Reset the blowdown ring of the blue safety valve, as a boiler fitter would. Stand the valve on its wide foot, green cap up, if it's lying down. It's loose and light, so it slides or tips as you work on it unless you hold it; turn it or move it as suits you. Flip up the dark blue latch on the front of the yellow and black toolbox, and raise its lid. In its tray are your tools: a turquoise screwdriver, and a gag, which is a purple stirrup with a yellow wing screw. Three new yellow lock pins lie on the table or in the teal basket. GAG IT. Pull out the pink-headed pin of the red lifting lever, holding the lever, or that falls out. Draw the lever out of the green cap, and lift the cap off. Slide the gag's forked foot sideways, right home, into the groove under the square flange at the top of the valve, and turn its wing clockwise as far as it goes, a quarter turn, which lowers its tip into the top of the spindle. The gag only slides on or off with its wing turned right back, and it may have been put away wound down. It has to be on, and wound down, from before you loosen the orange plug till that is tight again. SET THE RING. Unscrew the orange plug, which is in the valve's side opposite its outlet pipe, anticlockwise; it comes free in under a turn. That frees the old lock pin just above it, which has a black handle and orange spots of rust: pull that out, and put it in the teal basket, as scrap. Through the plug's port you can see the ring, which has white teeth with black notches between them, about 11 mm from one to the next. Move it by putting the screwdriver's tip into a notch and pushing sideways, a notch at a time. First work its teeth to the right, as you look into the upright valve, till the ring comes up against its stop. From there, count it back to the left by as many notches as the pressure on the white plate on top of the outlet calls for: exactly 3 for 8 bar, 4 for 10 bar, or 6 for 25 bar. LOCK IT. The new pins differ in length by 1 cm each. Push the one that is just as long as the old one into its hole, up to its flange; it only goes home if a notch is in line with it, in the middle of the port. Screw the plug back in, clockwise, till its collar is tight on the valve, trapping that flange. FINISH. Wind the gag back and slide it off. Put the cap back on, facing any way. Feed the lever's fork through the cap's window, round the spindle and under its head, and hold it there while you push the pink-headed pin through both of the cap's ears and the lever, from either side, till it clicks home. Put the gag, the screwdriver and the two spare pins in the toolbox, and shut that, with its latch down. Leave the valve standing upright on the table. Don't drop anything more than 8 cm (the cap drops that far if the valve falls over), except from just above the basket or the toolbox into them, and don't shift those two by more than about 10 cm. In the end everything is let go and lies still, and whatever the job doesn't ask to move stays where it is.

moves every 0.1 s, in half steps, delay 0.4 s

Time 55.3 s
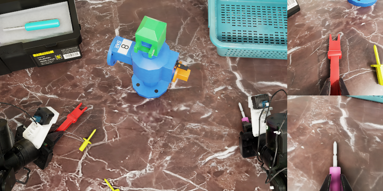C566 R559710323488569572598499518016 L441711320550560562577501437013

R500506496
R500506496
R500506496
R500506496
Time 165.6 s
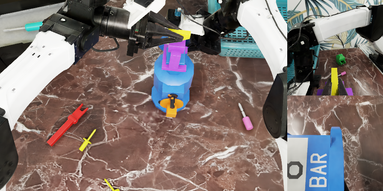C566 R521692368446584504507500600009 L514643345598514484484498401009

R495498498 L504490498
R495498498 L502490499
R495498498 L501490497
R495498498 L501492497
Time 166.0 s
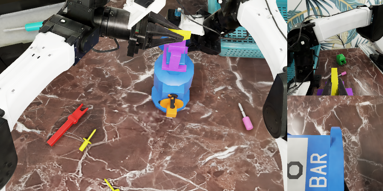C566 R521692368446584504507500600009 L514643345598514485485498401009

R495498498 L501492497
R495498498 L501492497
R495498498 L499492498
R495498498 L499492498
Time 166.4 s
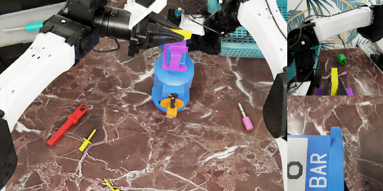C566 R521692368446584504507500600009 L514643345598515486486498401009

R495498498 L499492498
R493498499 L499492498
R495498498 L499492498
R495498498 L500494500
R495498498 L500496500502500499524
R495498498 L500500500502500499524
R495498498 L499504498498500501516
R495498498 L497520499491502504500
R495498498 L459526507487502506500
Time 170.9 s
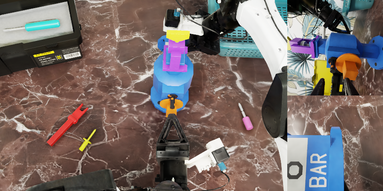C566 R520692368446584503506501600009 L510680317504497600509600502033

L500508500
L498504501
hold
hold
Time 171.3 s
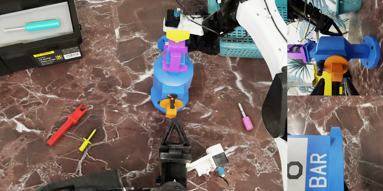C566 R520692368446584503506501600009 L512687316507500600500600500033

hold
hold
hold
hold
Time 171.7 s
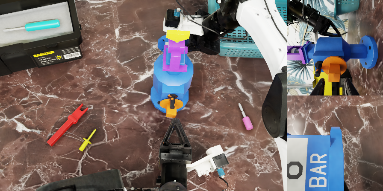C566 R520692368446584503506501600009 L512688316508500600498600500033

L498496501
L498496501
L498496501
L498498501
L498498501
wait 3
L493498508499498507500
L487498515499500512500
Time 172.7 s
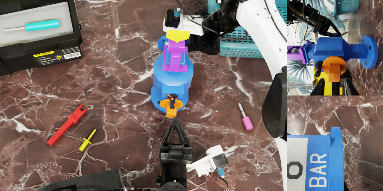C566 R520692368446584503506501600009 L512687316508500600499600500033

L487498524500500513500
L493498526500502513500
L500496522500504509500
L506496517501506506500
L510496515500506504500
L511494514500506504500
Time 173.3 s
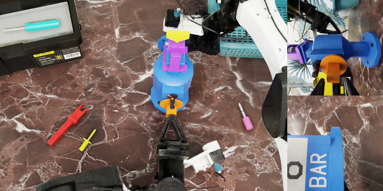C566 R520692368446584503506501600009 L509688320505500600495600500033

L512496516499506503500
L513496514500506504500
L512498507500506504500
L512498503499506503500
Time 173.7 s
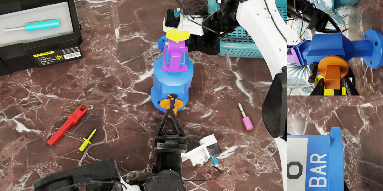C566 R520692368446584503506501600009 L509688322505500600494600500033

L511500499499504503500
L511500499
L511500499
L509500500
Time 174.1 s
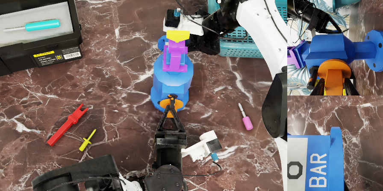C566 R520692368446584503506501600009 L509687324505500600494600501033

L506500499
hold
hold
hold
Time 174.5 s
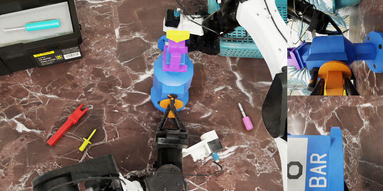C566 R520692368446584503506501600009 L510687325506500600493600501033

hold
L500496500
hold
hold
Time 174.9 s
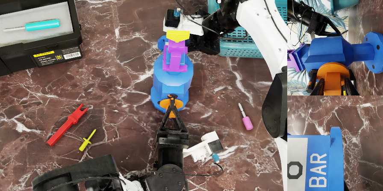C566 R520692368446584503506501600009 L510688325507500600492600500033

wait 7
L500498500500500500466
L500498500500500500466
L500500500500500500479
L500500500500500500479
L500500500500500500479
hold
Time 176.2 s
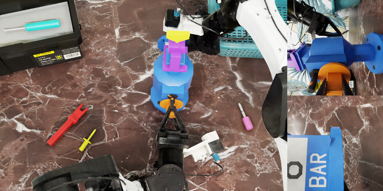C566 R520692368445584503506501600009 L510687324507500600493600500021

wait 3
L499500498499502494490
L500500500499502485490
L499500498498502468490
L499500498495502453490
L499500498493502421490
L499500498491502395490
L499500498489502376490
L498502496489502367490
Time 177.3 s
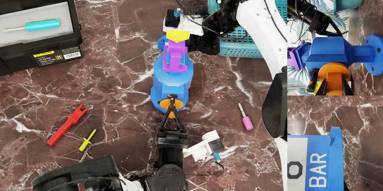C566 R520692368445584503506501600009 L510687324507500600504600500022

L500502496488502361490
L500502496489502359490
L499502498489502359490
L499502498489502359490
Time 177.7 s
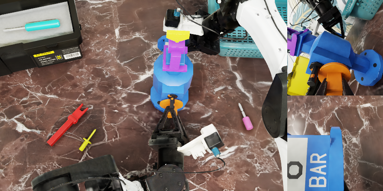C566 R520692368445584503506501600009 L510687324507500600547588497022

L499502498488504357490
L501502497488504357490
L501502497488504357490
L501502497489504359490
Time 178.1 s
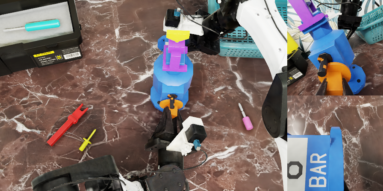C566 R520692368445584503506501600009 L510687324506500600592539494022

L501502497489504359490
L501502497489504359490
L503502496489504359490
L503502496489504359490
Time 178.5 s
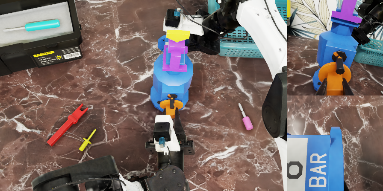C566 R520692368445584503507501600009 L510687324506500600595470495022

L503502496489506359490
L503502496489506359490
L503502496489506359490
L503502496489504359490
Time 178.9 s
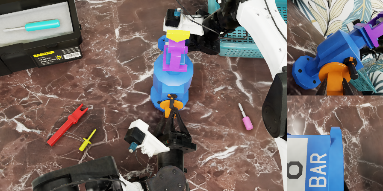C566 R520692368445584503507501600009 L510687324505500600554416497022

L501502493493504399490
L501502488495504438490
L500504482497504470490
L499504474498504487490
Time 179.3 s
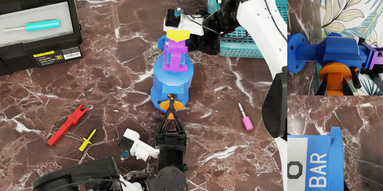C566 R520692368445584503507501600009 L510687324505500600488401501022

L498504477
L497502484
L494502492
L495502494
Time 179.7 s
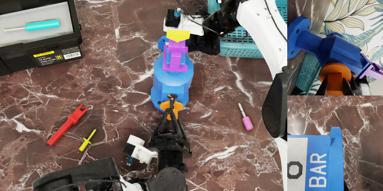C566 R520692368446584503506501600009 L510687323506500600455411503022

L495502494
L495502494
L495502494
L496502497
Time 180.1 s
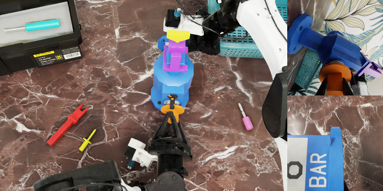C566 R520692368445584503506501600009 L510688321507500600452412503022

hold
hold
hold
L497502488
L498504477
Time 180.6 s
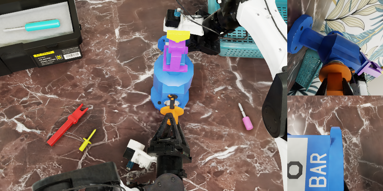C566 R520692368445584503506501600009 L510688320508500600453412504022

L496506464
L496502460
L493498454
L493494450502496495490
